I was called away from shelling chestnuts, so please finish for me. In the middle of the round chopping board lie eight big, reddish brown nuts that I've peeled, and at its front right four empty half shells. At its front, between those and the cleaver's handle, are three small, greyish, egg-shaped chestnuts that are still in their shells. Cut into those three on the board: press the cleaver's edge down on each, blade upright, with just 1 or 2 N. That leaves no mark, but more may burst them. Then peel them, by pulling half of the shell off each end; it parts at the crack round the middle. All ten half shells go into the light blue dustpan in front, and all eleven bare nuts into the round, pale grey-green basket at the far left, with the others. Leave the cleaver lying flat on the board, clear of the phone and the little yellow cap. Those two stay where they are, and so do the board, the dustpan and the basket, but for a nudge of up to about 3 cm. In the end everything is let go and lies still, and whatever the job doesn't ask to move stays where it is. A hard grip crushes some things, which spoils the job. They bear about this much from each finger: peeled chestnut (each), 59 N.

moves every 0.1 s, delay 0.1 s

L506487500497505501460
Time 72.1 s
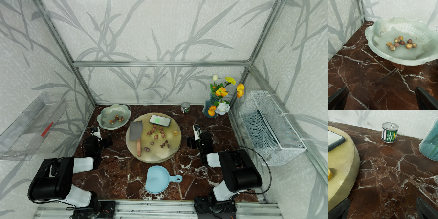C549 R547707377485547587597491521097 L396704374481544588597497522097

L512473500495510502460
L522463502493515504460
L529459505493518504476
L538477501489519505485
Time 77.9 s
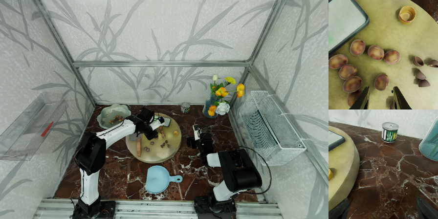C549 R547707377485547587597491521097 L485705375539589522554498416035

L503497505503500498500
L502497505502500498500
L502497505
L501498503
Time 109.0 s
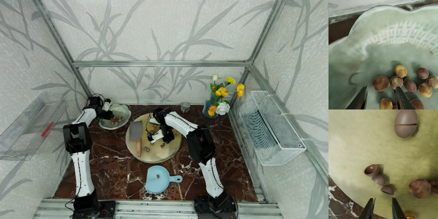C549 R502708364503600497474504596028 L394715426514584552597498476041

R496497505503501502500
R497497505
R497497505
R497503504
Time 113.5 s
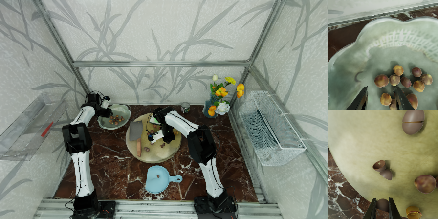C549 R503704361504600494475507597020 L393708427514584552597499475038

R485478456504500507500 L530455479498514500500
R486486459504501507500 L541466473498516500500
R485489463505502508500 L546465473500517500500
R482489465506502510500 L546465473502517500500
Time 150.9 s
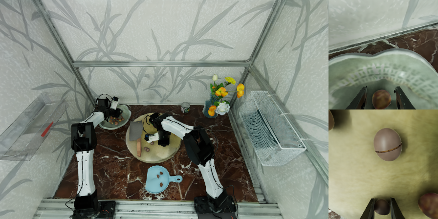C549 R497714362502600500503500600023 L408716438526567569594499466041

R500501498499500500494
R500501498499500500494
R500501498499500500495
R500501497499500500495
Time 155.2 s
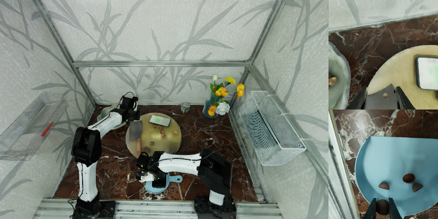C549 R492717304500600493502507600020 L453696412516576563597499477041

R473507505508502513500 L525489468498491501500
R474498509507502512500 L524490466497491501500
R475492512507501511514 L523491466497490501500
R479491511507501509511 L522491465497490502500
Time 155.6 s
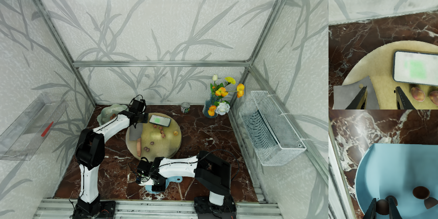C549 R489721303495600495503506600024 L466696404513578562598498481041

R482491510506501508506 L521490466497490502500
R484491509506501507500 L521488468497490502500
R486491509506500506500 L522485470498490502500
R489491508505500505500 L523485472499490502500
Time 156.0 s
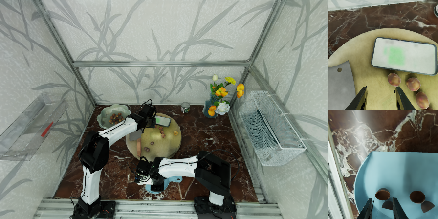C549 R487721303493600496504504600031 L476697396510580559599499485041

R492492506503500504500 L523492472498490502500
R493492504502500504500 L521500470496490504500
R495492503502500503500 L519509471494490505500
R496493502 L515513473494491506500
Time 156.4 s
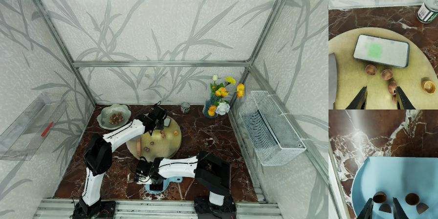C549 R486720305490600499504501600031 L488692388510579560599497489041

R498495501 L506512478495492506500
R499498500 L500514482496492506500
L497513486497492505500
L498514489498493505500
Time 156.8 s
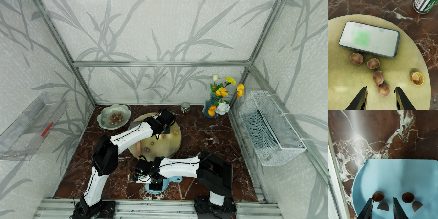C549 R485718305488599501504500600031 L495695383506582557600497493041

L498513489498494505500
L497510490498495505500
L494509493499496505500
L491508495499496504500
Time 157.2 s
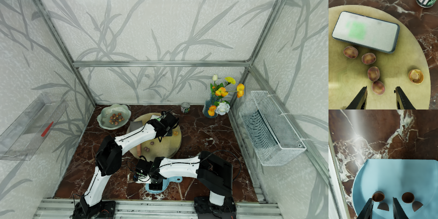C549 R485718305488599501504500600031 L498699380504583556600498496041

L490510496500497505500
L490512496500497505500
L490514496500497505500
L489514495499497505500
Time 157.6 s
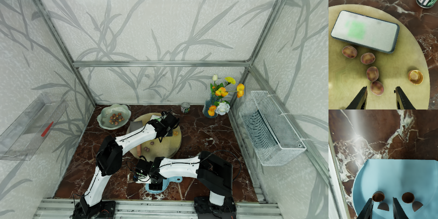C549 R485718305488599501504500600031 L498699380504582557600497497041

L489513495499498505500
L490511495499498505500
L489510495499498505500
L490509495499498505500
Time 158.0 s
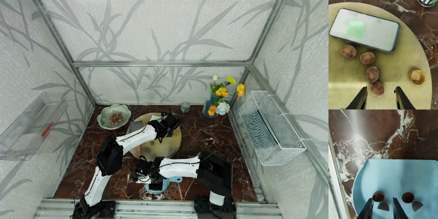C549 R485718305488599501504500600031 L498700380504582557600497497041

L489509495499498505500
L490507496499498505500
L493503497499498504500
L496500498
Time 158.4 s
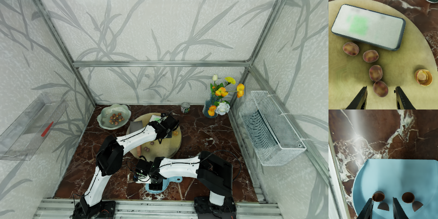C549 R485718305488599501504500600031 L496702380501583556600500498041

L498500498
hold
hold
L502497501
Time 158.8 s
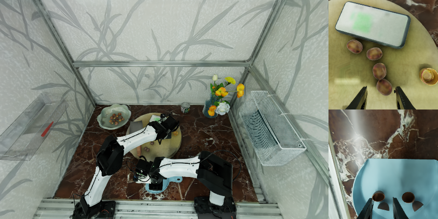C549 R485718305488599500504500600031 L495703379498583555600503499041

L502497502
L502497501
L501498501
hold
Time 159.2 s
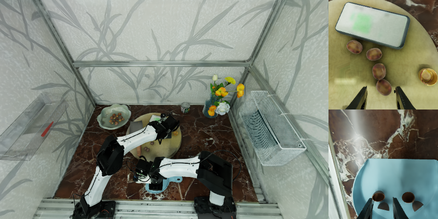C549 R485718305488599500504500600031 L495703379498583555600503499041

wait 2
L502503499
L503507498500501499500
L503506498
L502506499
L500507498
L500508498
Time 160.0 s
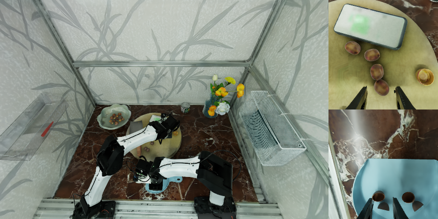C549 R485718305488599500504500600031 L496702379499583556600502499041

L499508498
L499508498
L499512498
L500514499
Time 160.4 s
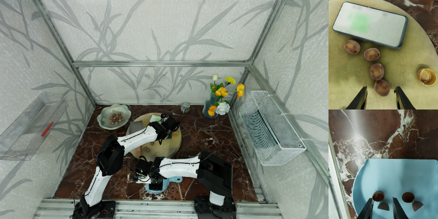C549 R485718305488599500504500600031 L496704379499583556600502499041

L501514499
L502510500
L502509501
L502509500
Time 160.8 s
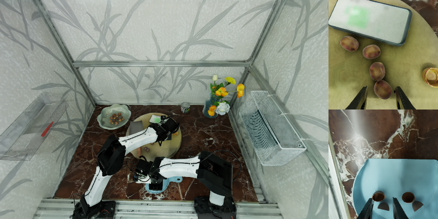C549 R485718305488599500504500600031 L496707379499583556600502499041

L501511500
L500513499
L501512500
L501508500
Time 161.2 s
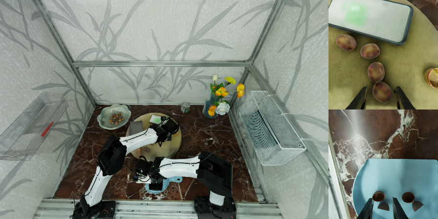C549 R485718305488599500504500600031 L496710379499583556600502499041

L501505500
L501503500
L500503500
L500502499
